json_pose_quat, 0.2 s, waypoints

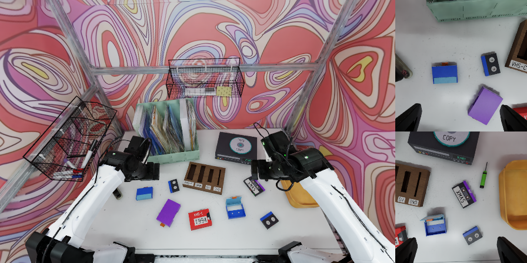R 259 -234 264, 45 -1 -90, -2 -100 0, 90. L 285 249 204, 36 4 -93, 7 -100 -2, 90. Camera -89 3 843, 70 3 -71, 1 -100 -3
{"right": {"position": [0.259, -0.234, 0.264], "rotation": [0.001, 0.973, -0.007, 0.229], "gripper": 0.090}, "left": {"position": [0.285, 0.249, 0.204], "rotation": [0.014, -0.983, -0.031, -0.182], "gripper": 0.090}}

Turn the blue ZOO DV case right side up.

{"left": {"position": [0.307, 0.273, 0.144], "rotation": [0.010, -0.985, -0.041, -0.165]}}
